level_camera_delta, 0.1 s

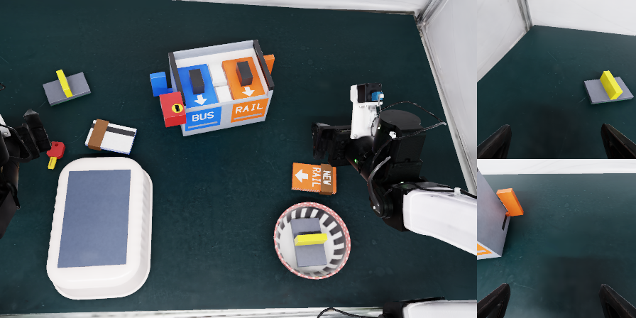R 248 635 385, -19 54 82, 98 9 17, 89. L -362 632 362, -33 42 85, 94 4 35, 89. Camera 714, 8 90 44, 100 -9 0

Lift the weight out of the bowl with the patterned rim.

R490495451481502496500
